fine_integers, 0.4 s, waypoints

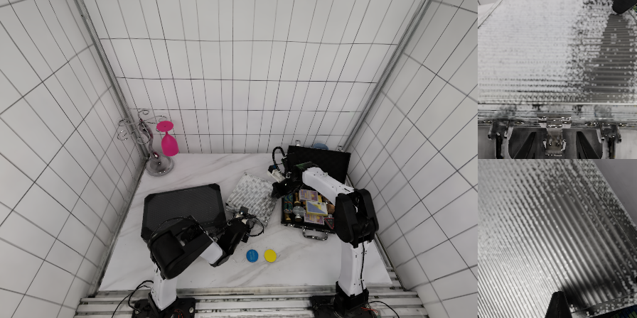R 417 -113 80, 12 41 -90, 48 -82 -31, 0. L 319 26 29, 80 -36 -47, -42 -91 -2, 34. Camera -100 76 877, 68 -3 -73, -2 -100 2
41687,-11334,7987,-26627,-6447,-3043,0,31857,2623,2933,24675,-5668,14871,3391

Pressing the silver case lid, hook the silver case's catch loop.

40089,-12033,5563,-27094,-6271,-1725,0,31997,2765,2916,24709,-5606,14946,1804
